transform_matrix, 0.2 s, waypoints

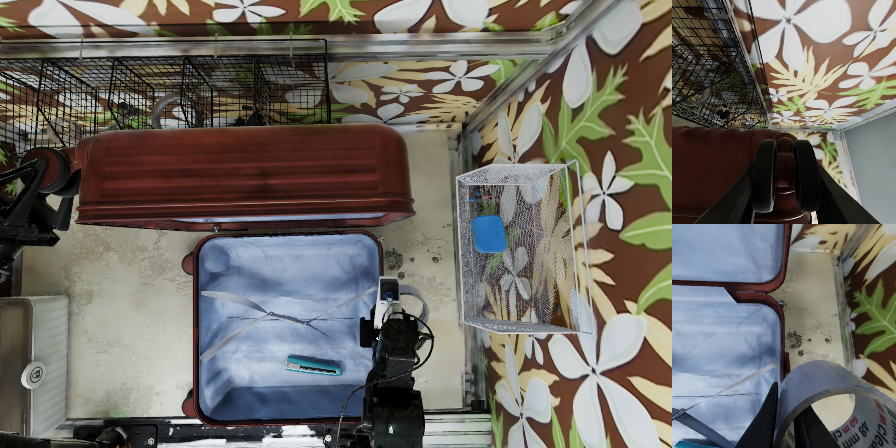R 346 -336 192, 58 -8 -81, -2 -100 8, 14. L 549 109 483, 76 -65 -2, 2 0 100, 46. Camera 449 -241 933, 7 0 -100, -2 -100 0
right matrix: 0.815 -0.021 0.580 0.346 0.030 -0.997 -0.078 -0.336 0.579 0.080 -0.811 0.192; gripper: 0.014
left matrix: 0.651 0.021 0.759 0.549 0.759 0.001 -0.651 0.109 -0.014 1.000 -0.016 0.483; gripper: 0.046

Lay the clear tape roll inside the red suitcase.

right matrix: 0.808 0.158 0.567 0.337 0.173 -0.985 0.028 -0.295 0.563 0.075 -0.823 0.196; gripper: 0.007
left matrix: 0.617 0.022 0.787 0.553 0.787 0.000 -0.617 0.122 -0.013 1.000 -0.017 0.486; gripper: 0.001
